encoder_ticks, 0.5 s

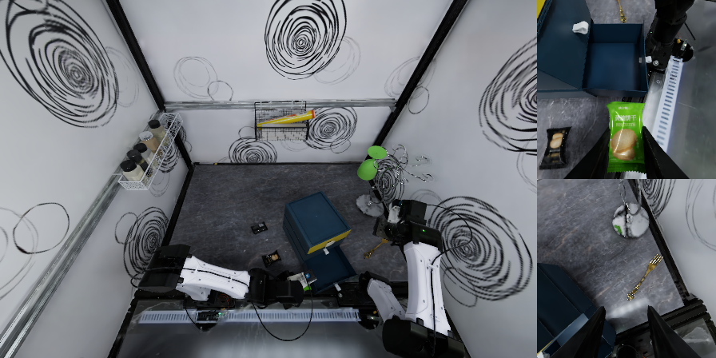R joints -23 48 54 -65 0 0, 189 -381 202, 46 -19 -87, -38 -92 0, 55. L joints -96 78 40 -14 -17 -20, 15 -41 107, 23 -63 -74, -94 -35 0, 39. Camera -129 73 893, 65 -1 -76, -1 -100 0
1791,2595,2658,1304,2044,2045,55,952,2930,2507,1884,1851,1816,39

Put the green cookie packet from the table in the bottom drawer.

1791,2595,2658,1304,2044,2045,55,1007,3091,2601,2002,1861,1866,37
